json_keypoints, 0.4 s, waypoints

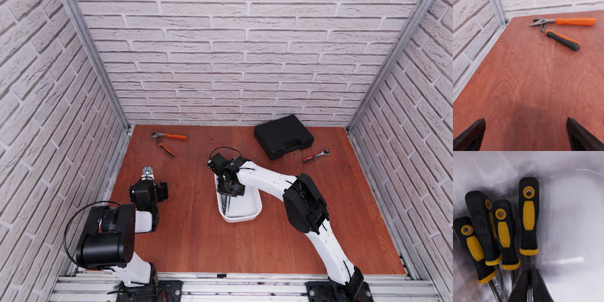R 362 43 18, 24 2 -97, -14 -99 -5, 4. L 371 373 55, 83 30 -47, 24 -95 -19, 85. Camera -118 66 886, 63 0 -78, 0 -100 1
{"right": {"points": [334.1, 41.2, 134.2, 364.1, 55.0, 18.2, 360.9, 31.6, 17.0]}, "left": {"points": [271.7, 336.8, 112.2, 383.5, 323.2, 45.2, 358.3, 423.3, 65.4]}}

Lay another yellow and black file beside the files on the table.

{"right": {"points": [334.6, 37.1, 182.7, 364.1, 48.6, 66.6, 361.4, 28.8, 65.6]}, "left": {"points": [271.7, 336.9, 112.4, 383.6, 323.3, 45.5, 358.3, 423.5, 65.6]}}
